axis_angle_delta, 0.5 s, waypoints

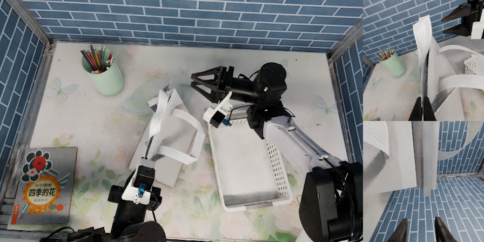R 463 -27 251, 17 99 -1, 3 0 100, 35. L 233 87 265, 95 -6 -31, -15 -95 -27, 3. Camera 147 -1 796, 34 1 -94, 6 -100 1

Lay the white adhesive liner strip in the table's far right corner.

right position: -0.1 0.2 1.3; rotation: 0.22 -0.80 -0.56 2.0; gripper: 3.6
left position: -0.6 -1.1 -0.5; rotation: 0.97 -0.17 -0.17 3.6; gripper: 0.0
